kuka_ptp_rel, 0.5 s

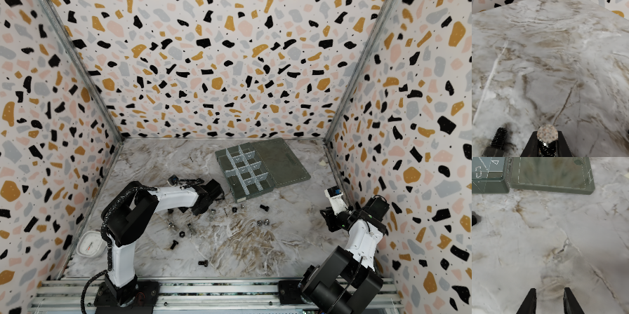R joints -45 66 38 -38 -40 -56, 246 -397 123, 68 24 -69, 33 -94 1, 25. L joints -42 115 69 -43 -59 -93, 355 181 72, 58 63 -52, 76 -64 7, 15. Camera -131 -47 883, 65 -2 -76, -1 -100 1

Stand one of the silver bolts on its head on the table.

R: GRIP(24.7)
L: PTP_REL {A1 0.05, A2 -0.09, A3 0.02, A4 0.11, A5 0.23, A6 0.27}
L: GRIP(0.0)
